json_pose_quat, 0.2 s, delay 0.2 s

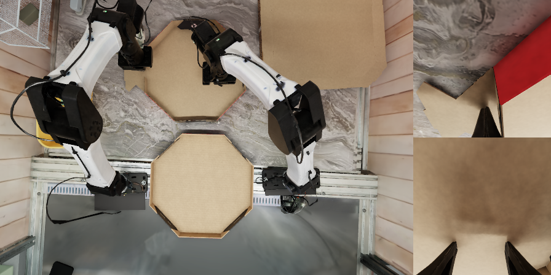R 356 -56 16, -2 0 -100, 0 -100 0, 59. L 406 207 20, -6 2 -100, -3 -100 -2, 0. Camera 139 -13 739, 2 0 -100, -3 -100 0
{"right": {"position": [0.356, -0.056, 0.016], "rotation": [0.002, 1.000, 0.002, -0.010], "gripper": 0.059}, "left": {"position": [0.406, 0.207, 0.020], "rotation": [0.011, -0.999, 0.014, 0.029], "gripper": 0.000}}

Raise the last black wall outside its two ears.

{"right": {"position": [0.356, -0.054, 0.003], "rotation": [0.004, 1.000, -0.001, -0.004], "gripper": 0.060}, "left": {"position": [0.404, 0.228, 0.041], "rotation": [-0.009, -1.000, 0.011, 0.005]}}
